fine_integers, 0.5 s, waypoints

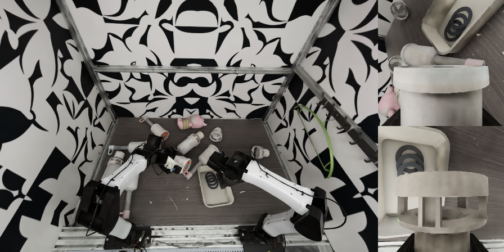R 198 -158 172, 23 -21 -95, 20 -94 26, 52. L 312 80 145, 17 -74 -65, -64 41 -65, 72. Camera -91 66 900, 65 -5 -76, -3 -100 4
19778,-15789,17241,28635,3371,2985,5156,31171,8014,14484,10455,-25192,12479,7158

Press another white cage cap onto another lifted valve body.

21140,-7984,18099,29116,10311,2229,3756,31160,8018,14466,10457,-25190,12474,5736
